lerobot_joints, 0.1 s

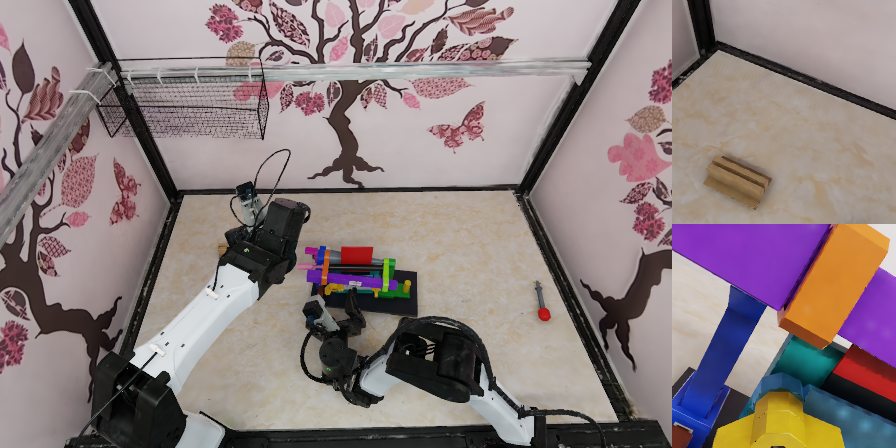R joints 69 133 58 73 71 -28, 309 56 84, 100 -4 -1, -3 -87 49, 75. L joints -29 83 73 -31 -46 -35, 393 226 273, 81 39 -44, 45 -89 5, 83. Camera -126 64 894, 64 -1 -77, -3 -100 0
{"right_j1.pos": 68.6, "right_j2.pos": 132.9, "right_j3.pos": 57.9, "right_j4.pos": 73.4, "right_j5.pos": 70.9, "right_j6.pos": -27.7, "right_grip.pos": 84, "left_j1.pos": -29.2, "left_j2.pos": 82.9, "left_j3.pos": 73.4, "left_j4.pos": -31.0, "left_j5.pos": -46.2, "left_j6.pos": -34.8, "left_grip.pos": 93}

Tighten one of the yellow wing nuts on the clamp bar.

{"right_j1.pos": 67.5, "right_j2.pos": 132.6, "right_j3.pos": 58.5, "right_j4.pos": 72.0, "right_j5.pos": 68.0, "right_j6.pos": -26.7, "right_grip.pos": 85, "left_j1.pos": -29.2, "left_j2.pos": 82.9, "left_j3.pos": 73.4, "left_j4.pos": -31.0, "left_j5.pos": -46.2, "left_j6.pos": -34.8, "left_grip.pos": 93}
